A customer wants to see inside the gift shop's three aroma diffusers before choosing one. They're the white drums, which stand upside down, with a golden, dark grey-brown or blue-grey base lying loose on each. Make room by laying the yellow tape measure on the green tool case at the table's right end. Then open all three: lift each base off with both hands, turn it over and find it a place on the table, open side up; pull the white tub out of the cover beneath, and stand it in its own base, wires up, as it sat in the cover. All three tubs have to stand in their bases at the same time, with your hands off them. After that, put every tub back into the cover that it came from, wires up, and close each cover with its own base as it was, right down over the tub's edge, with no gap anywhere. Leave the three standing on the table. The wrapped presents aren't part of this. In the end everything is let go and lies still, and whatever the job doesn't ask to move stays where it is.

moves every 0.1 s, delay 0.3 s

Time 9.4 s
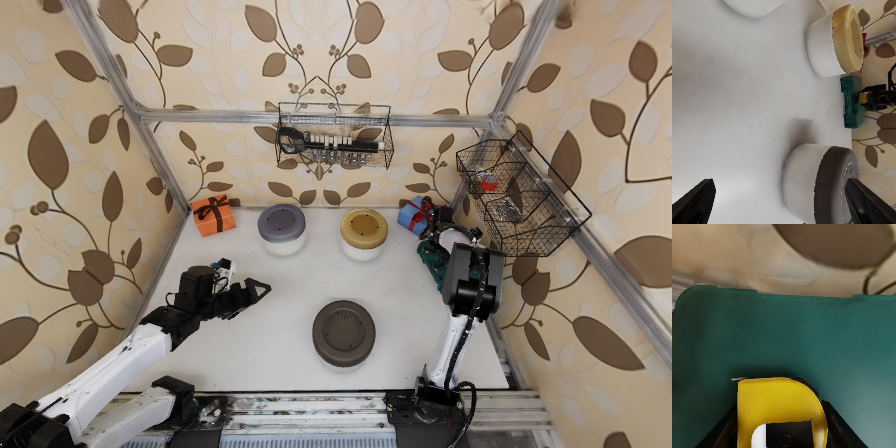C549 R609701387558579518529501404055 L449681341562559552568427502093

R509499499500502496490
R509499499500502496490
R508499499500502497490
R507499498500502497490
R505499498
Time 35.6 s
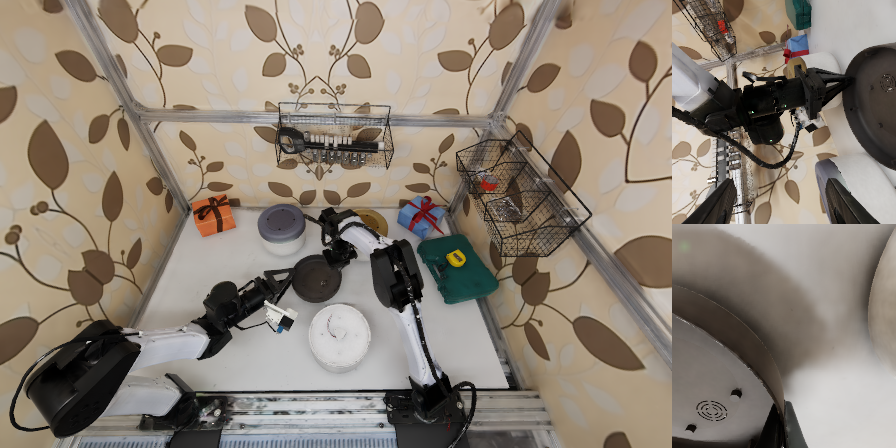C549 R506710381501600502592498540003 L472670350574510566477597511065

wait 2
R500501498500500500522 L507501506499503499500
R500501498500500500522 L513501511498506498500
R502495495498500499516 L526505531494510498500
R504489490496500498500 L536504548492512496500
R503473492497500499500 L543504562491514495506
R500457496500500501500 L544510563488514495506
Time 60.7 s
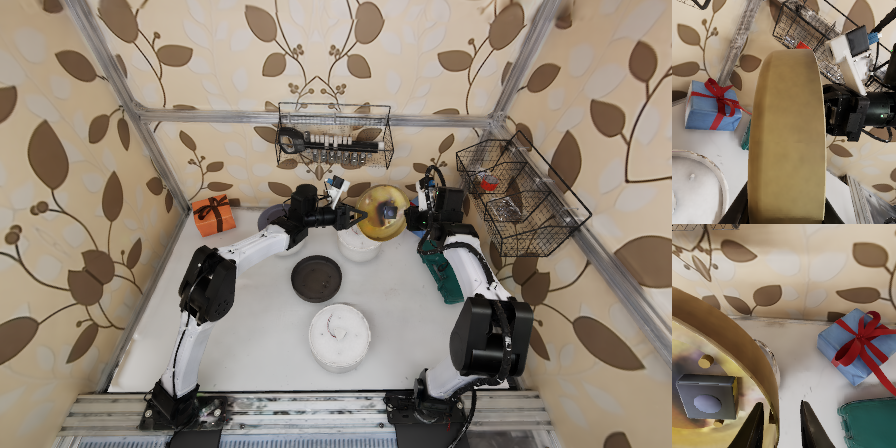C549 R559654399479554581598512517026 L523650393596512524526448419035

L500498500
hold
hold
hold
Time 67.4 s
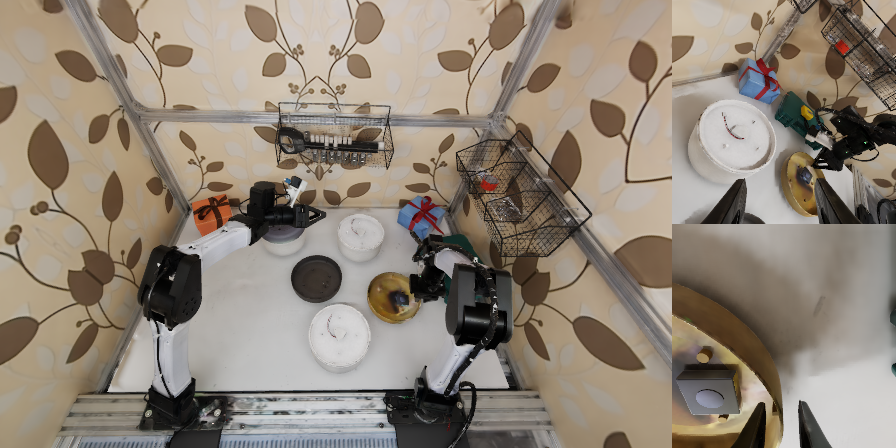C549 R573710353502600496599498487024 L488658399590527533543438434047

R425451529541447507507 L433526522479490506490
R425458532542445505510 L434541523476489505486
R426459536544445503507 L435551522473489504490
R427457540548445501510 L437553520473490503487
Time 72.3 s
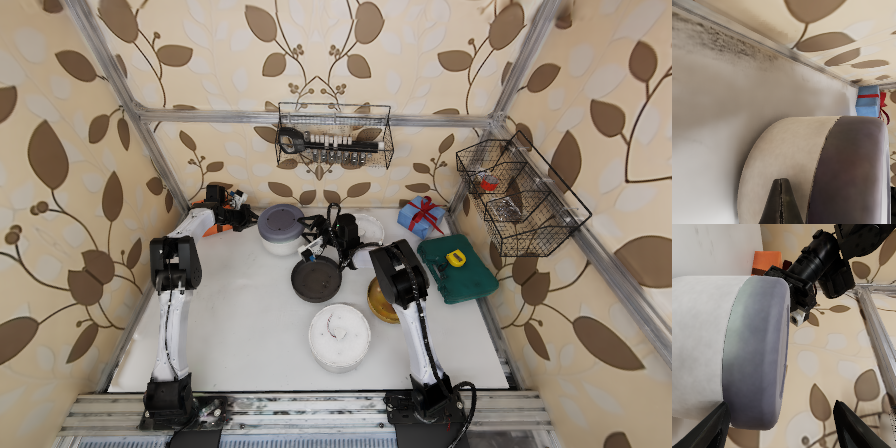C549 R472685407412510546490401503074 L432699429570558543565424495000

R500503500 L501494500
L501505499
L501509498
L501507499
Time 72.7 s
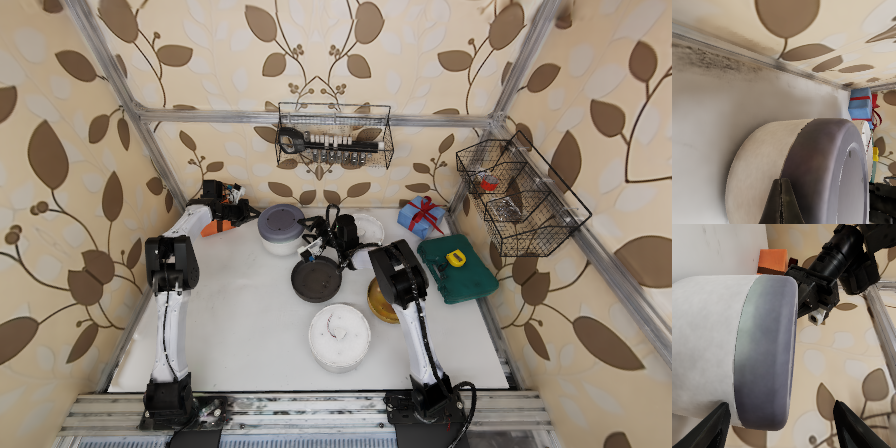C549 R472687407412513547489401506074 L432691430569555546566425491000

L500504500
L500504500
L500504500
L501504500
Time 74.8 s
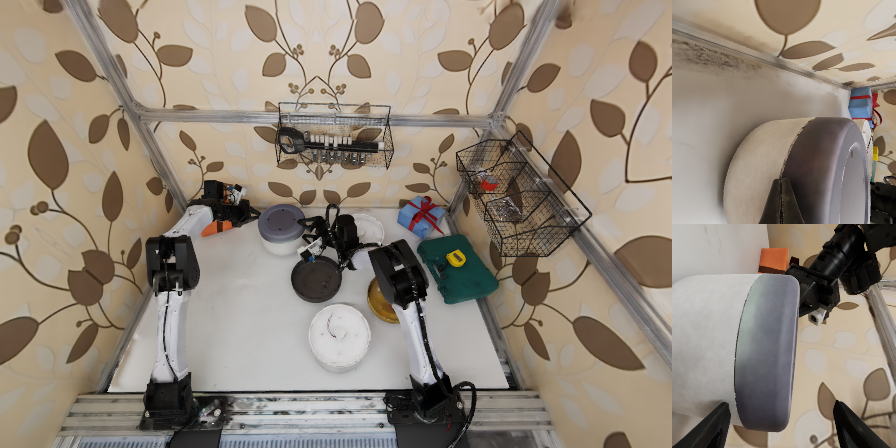C549 R472687407413513547488401506075 L433693429570556545566425492000

L508501495498503498500
L508501495498503498500
L508501495498503498500
L507501496499502499500
L506501497
L505501497
L505501497
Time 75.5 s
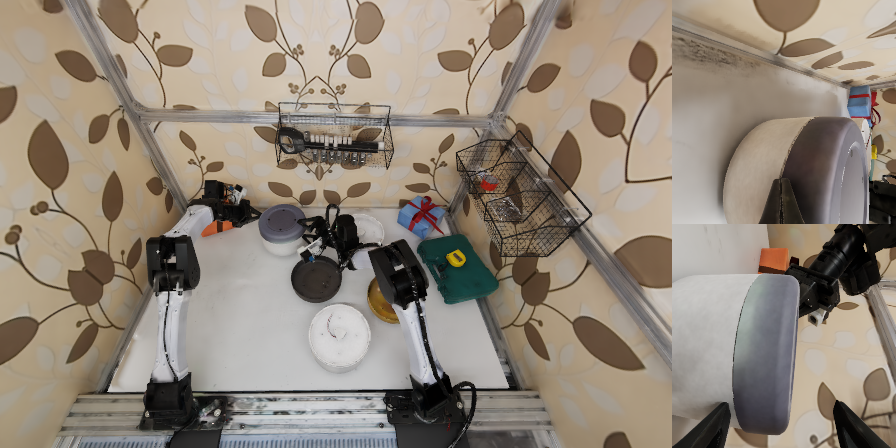C549 R472687407413513547488401506075 L433693429570556544565424492000

L505501497
L505501497
L505501497
L504501497
L504500497
L504500497
L500500498
L496499500500499500500
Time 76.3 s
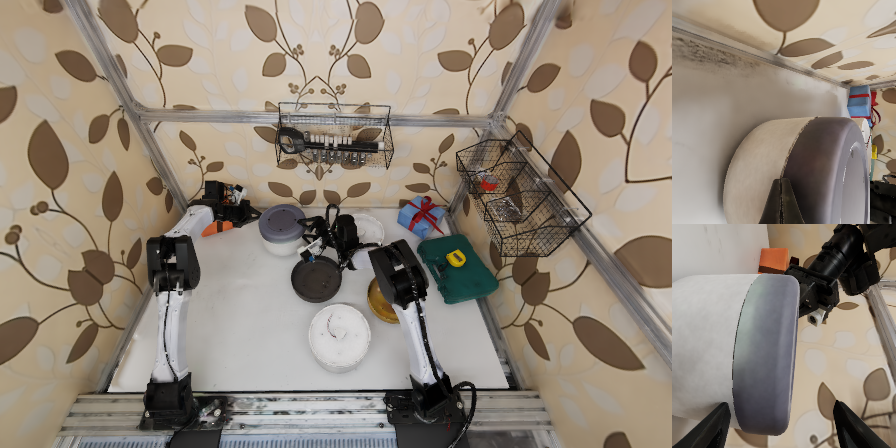C549 R472687407413513547488401506075 L433693429570555544565424491000

L497499500
L497499500
R500498500502499501495 L497499500
R500495499503498502495 L497498500
R500493499504498502488 L497498500
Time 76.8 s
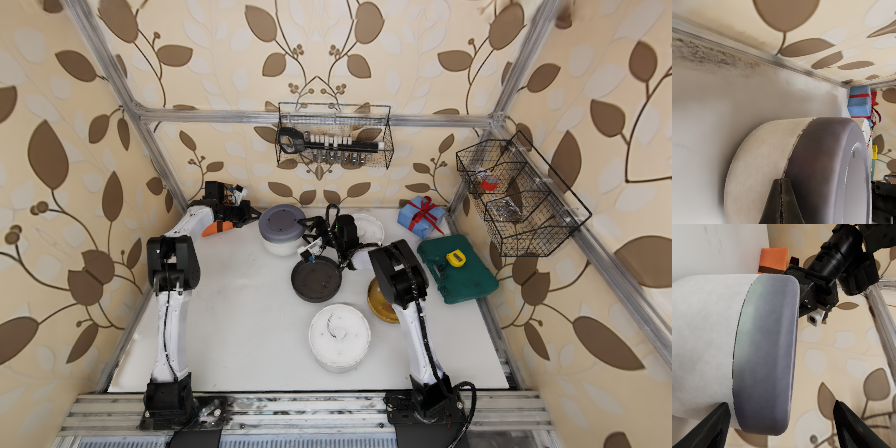C549 R472687407413513547488401506075 L433693429571555544565424491000

R499490499505497503491 L496498500
R499488500505497503486 L496498500
R499486500506497503490 L496498500
R498485500507497504490 L498498500
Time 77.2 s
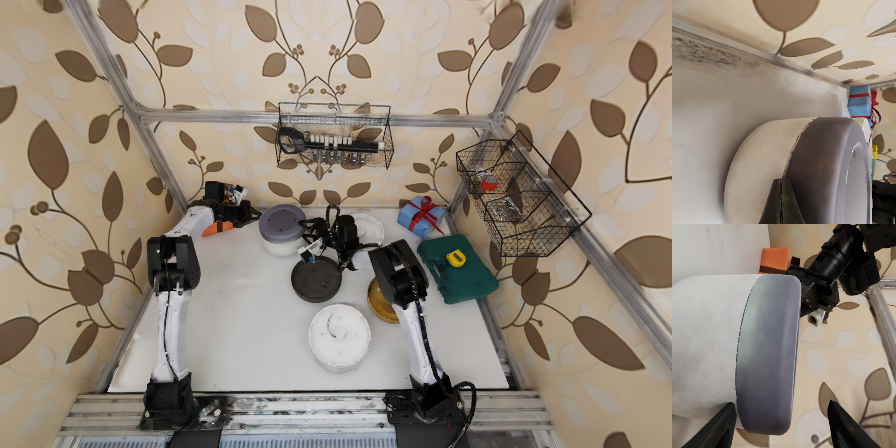C549 R472688407413513547488401506064 L434693429571555544565424491000

R498486500506498503495 L499497500499500500500
R498489500504498502500 L499496500
R498492500503498502500 L498496502
R498494499502498502500 L497494504
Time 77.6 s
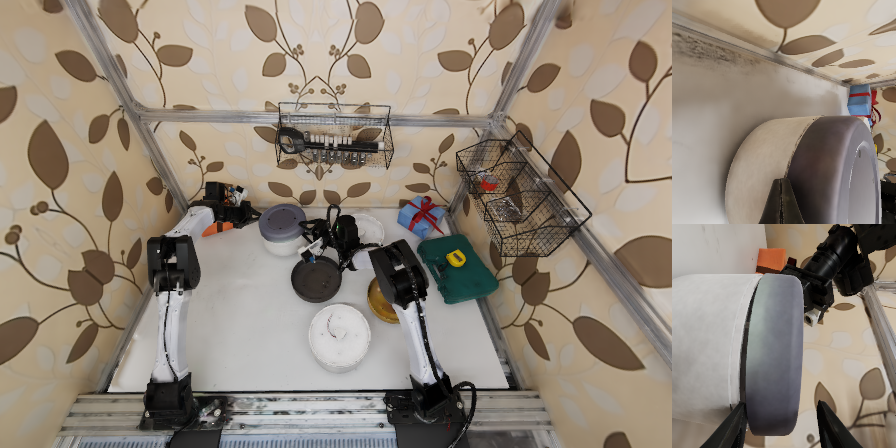C549 R472687407412512547489401504050 L434694428571555544565424491000

R498493499502498501500 L496493505503499501500
R498494499502498501500 L496493506503499501500
R499495500 L496494506503499501500
R499495500 L496494506503499501500
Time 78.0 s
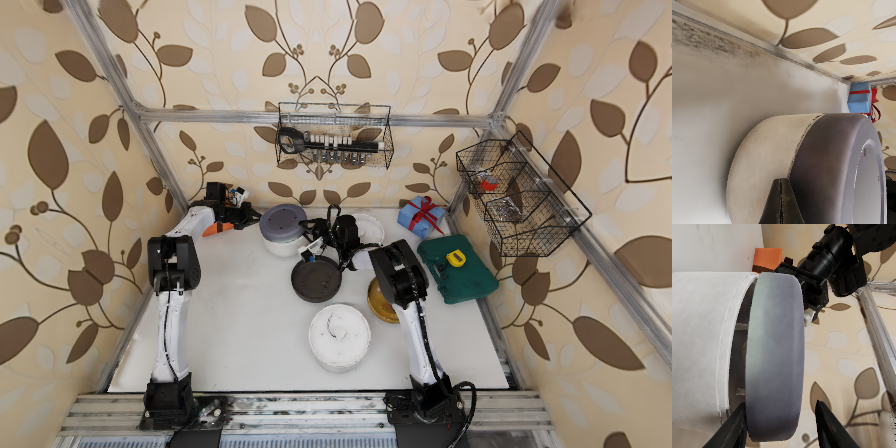C549 R472685407412510547490400502048 L435695427572556542564424493000

R499496501 L496495506504499501500
R500496502 L496496505503499501500
R500497502 L496497505503499501500
R500498502 L496498505503499501500
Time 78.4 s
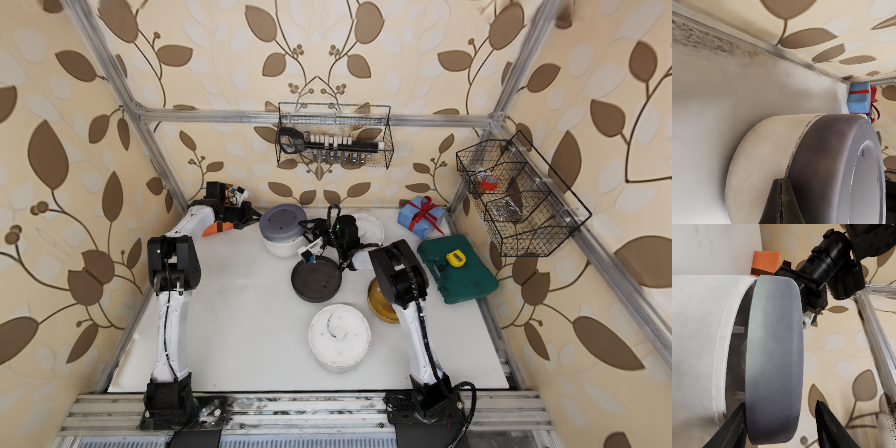C549 R472685407411509546491400502048 L435694427572556542564424493000

L496497505
L496498504
L496499503
R501502501 L496500502
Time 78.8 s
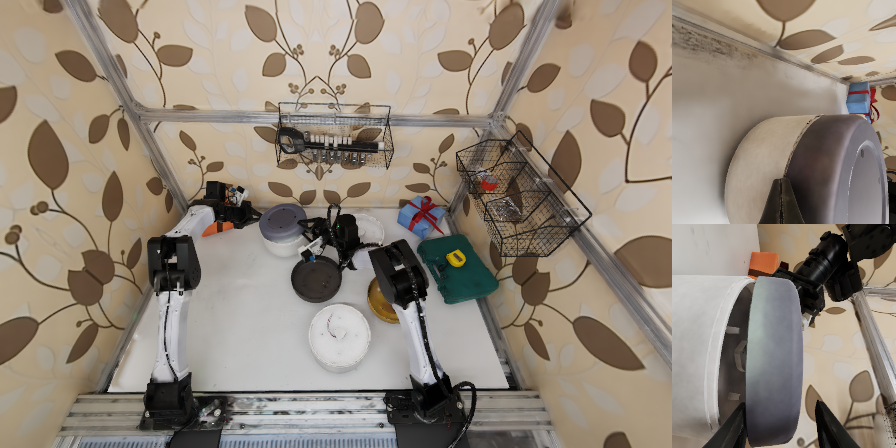C549 R471684407411508545491400500048 L435693428572556542564424492000

R501502501 L496500501
R501502501 L496501501
R501502501 L497501500
L498501500
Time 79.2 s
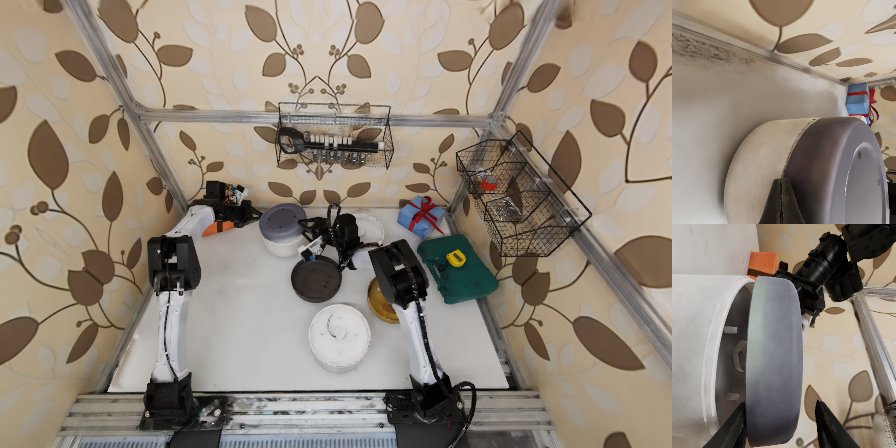C549 R471684407411508545491400500048 L435693428572555543564424491000

R501502501
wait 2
R500504501498501499500 L501501498
R499507502496502498500 L503500497499501499500
R496507504494502496500 L504500497
R493507506492503495500 L503501496
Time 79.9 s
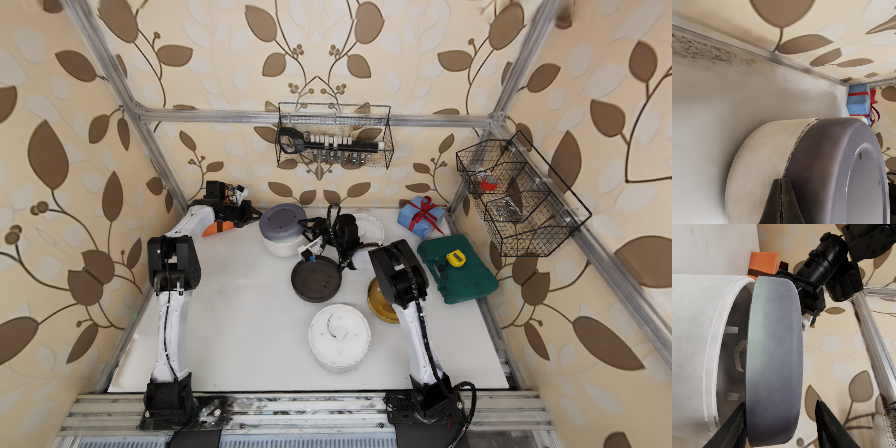C549 R471684407411508545491400500048 L435693428571555543565424491000

R491504505493502496500 L504501496
R490502502495501497500 L503501496
R490504497496499498500 L504501496
R491505495497499498500 L504501495498501499500
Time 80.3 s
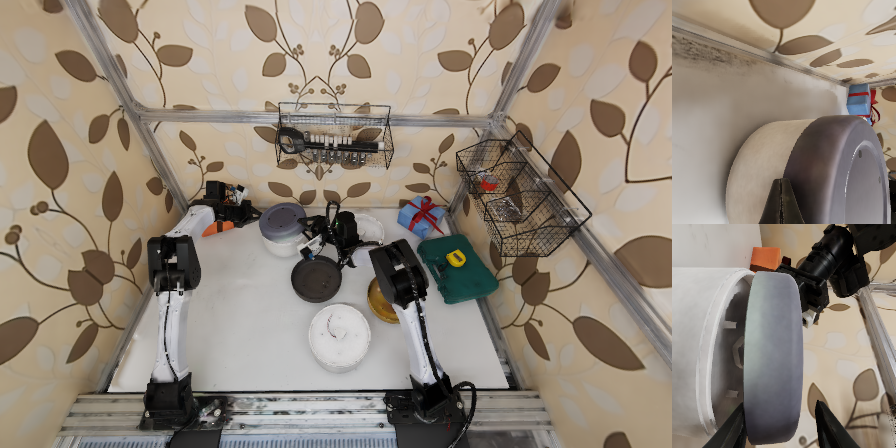C549 R471683409412511547489401503048 L435693429571555544565424491000

R492506494497499498500 L504501495498501499500
R493506495497499498500 L504501495498501499500
R493505495497498499500 L504501495498501499500
R493503495498498499500 L504501495498501499500
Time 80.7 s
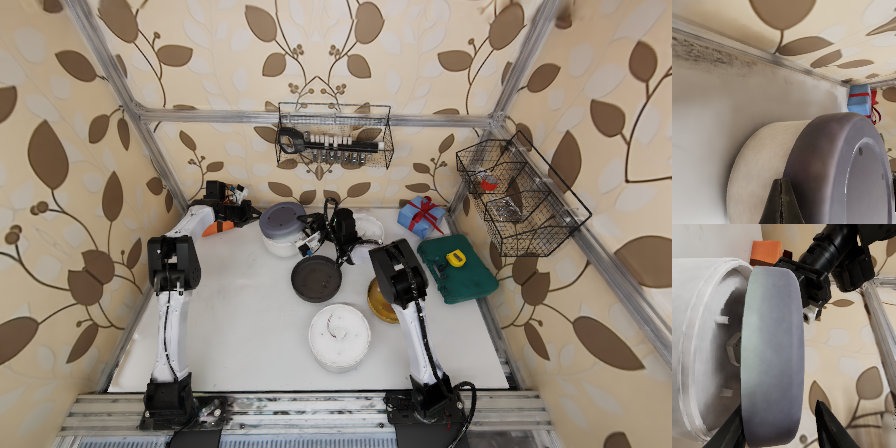C549 R470683411413512548488401504048 L434693429571555544565425491000

R494502495 L504500495498501499500
R495502496 L504499496
R498501498 L504498497
L504496497
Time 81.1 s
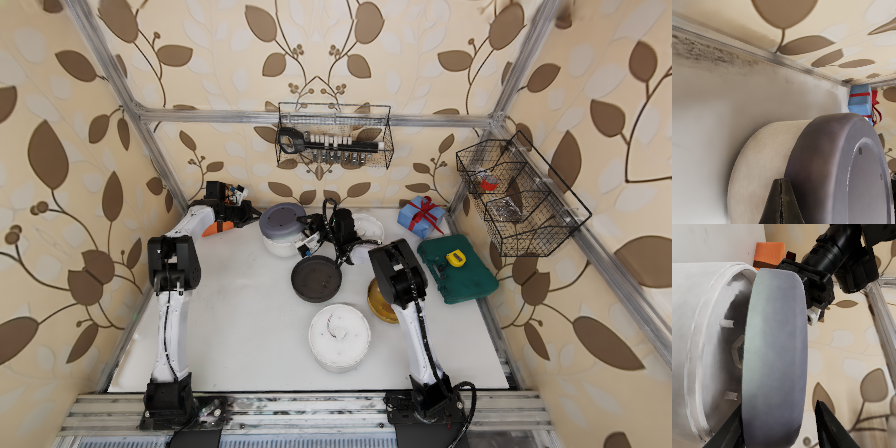C549 R469684410413514548487401506048 L434694429571556544565425491000

L504496498
L503496498
L503496498
L503496498
L503495499
L503495500
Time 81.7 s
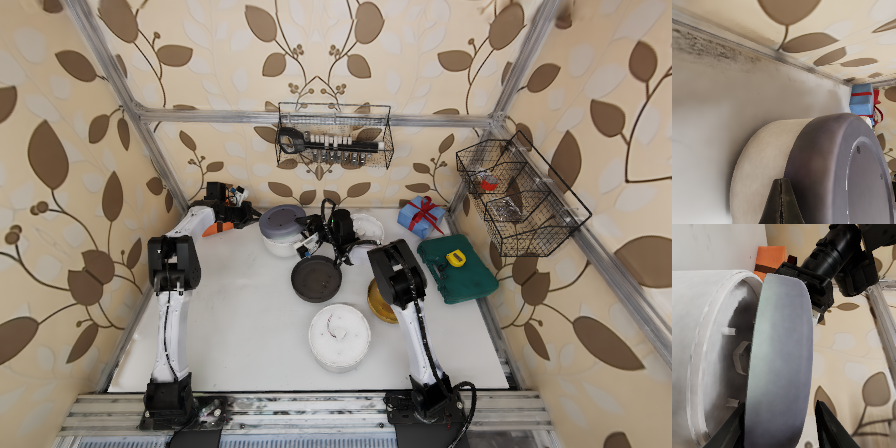C549 R469684409413515547487401506048 L434694428570556543565425492000

L502495500
L501495501
L501495501
L500496502
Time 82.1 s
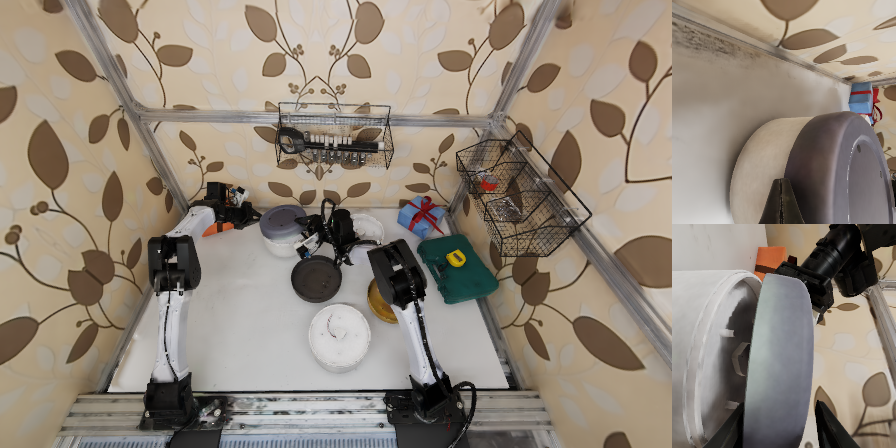C549 R469684409413515547487401507048 L435694427571557542565424493000

L501496502
L500496502
L500496502
L500496502
L500496502
R500499500500500500472 L500496502
R500499500500500500472 L500496502
R500499500500500500482 L500496502
R500499500500500500482 L500496502
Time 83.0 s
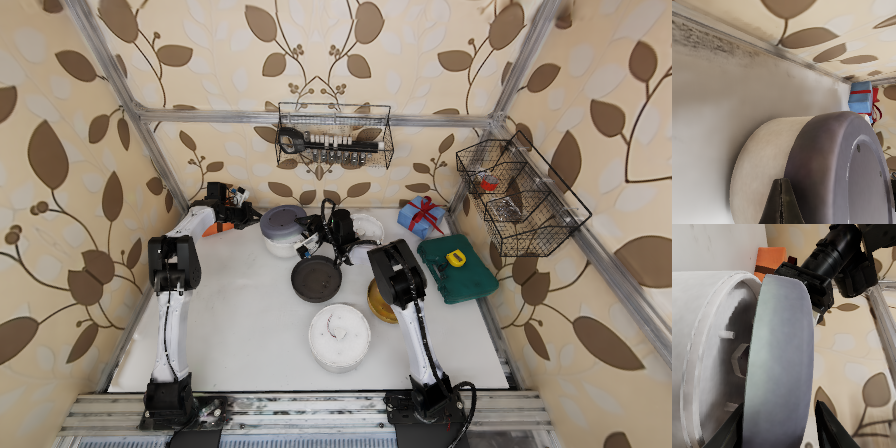C549 R469684409413515547487401507048 L435694427571557542565424493000

R500500500500500500482 L500497502
R500499500 L501496500500500499500
R500498499498500500490 L502496498
R500494499 L502492497498500500500
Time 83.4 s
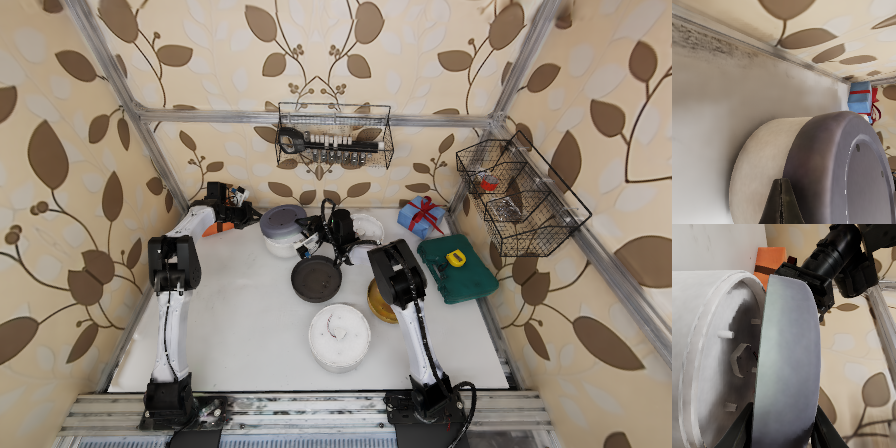C549 R469684409413515547487401506038 L435694427571556542565424492000

R500489499498500499490 L502487496
R500482498497500499490 L502480495497500499500
R501476498497501499490 L503476493497501499500
R501467497 L504471491497502498500
R501461496 L505467490497503498500
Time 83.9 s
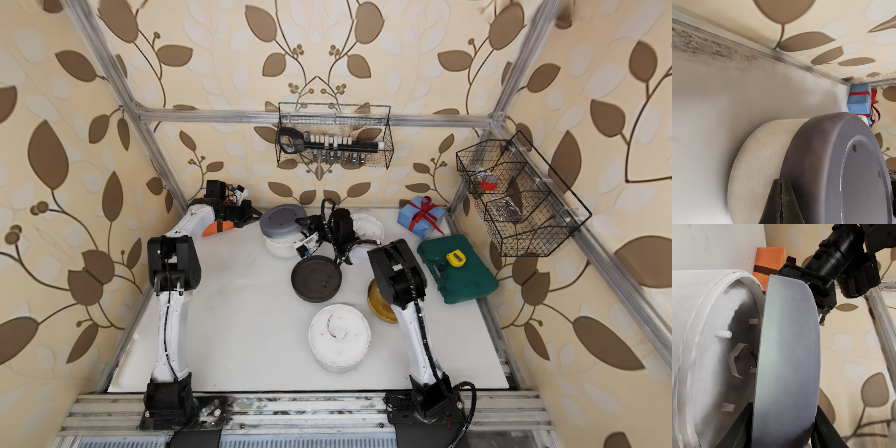C549 R468684410413515546487401506038 L435692428570557542565424493000

R504455495500501500490 L490467485498503499500
R508452494501501501490 L475470481498503500500
R507465494 L473472475498501505514
R506472497 L473473474499498512507
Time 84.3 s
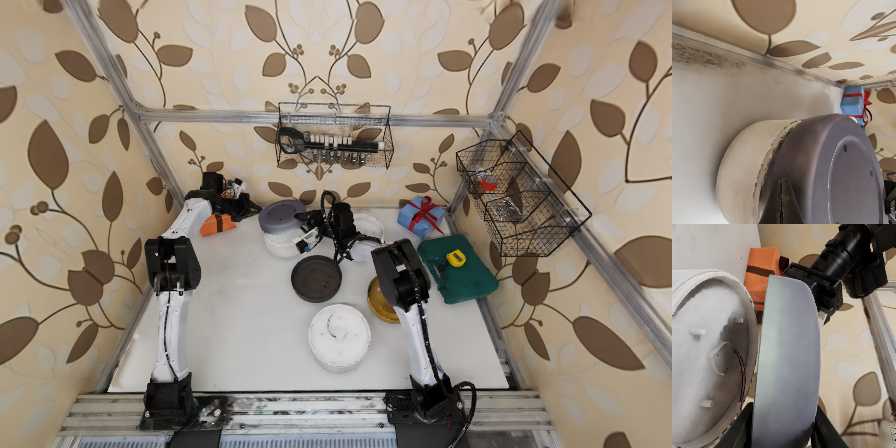C549 R469676410413515546486401507038 L435683428570557543565425493000

R505472498503501502490 L470469470502495521507
R505469499505501502490 L469467467504493528500
R501462500486501509490 L466472461508491536513
R497457500466502515490 L464479459511489541511
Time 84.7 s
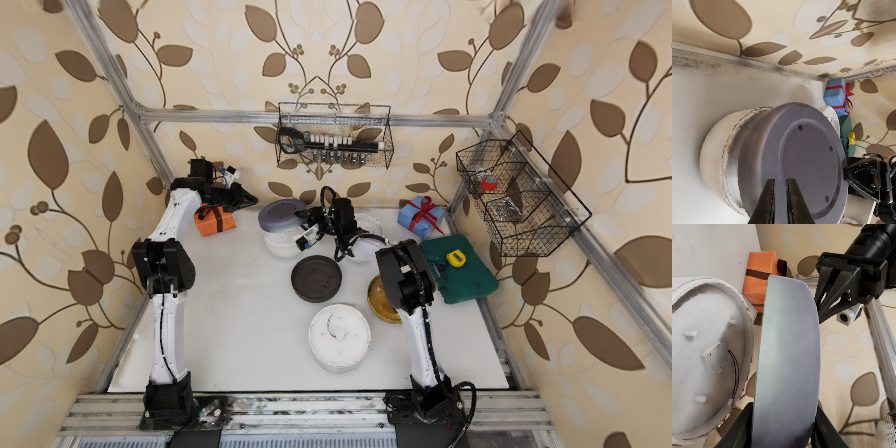C549 R469674408413519545485402511038 L434668422573555542565425486009

R491448503452503521490 L467508456511489542515
R488447504444503524490 L468529461512489542510
R488463502440503524490 L469557468508489536510
R488485500436503522490 L471570477505490531506
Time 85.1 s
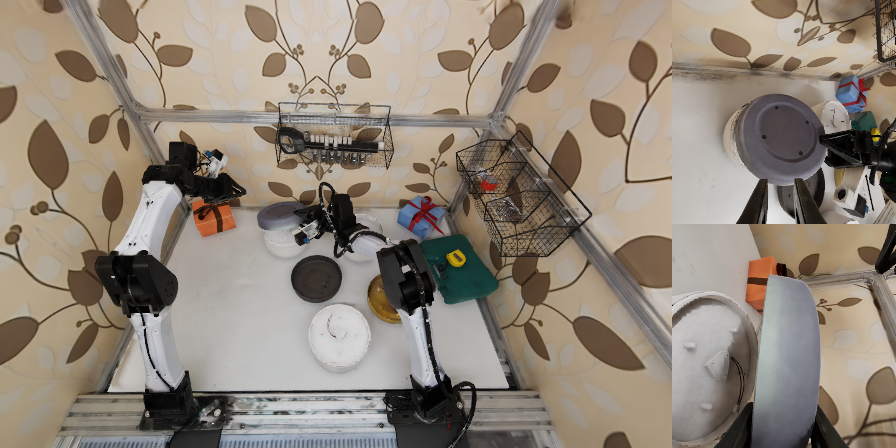C549 R468670409412523542490405530038 L430644406554565554583449479021

R490512497432502519490 L474566487500492523505
R491525495429502516490 L477556492497493517500
R493524490430502515490 L478536501498493512500
R495514486432503515490 L479526504499494510500
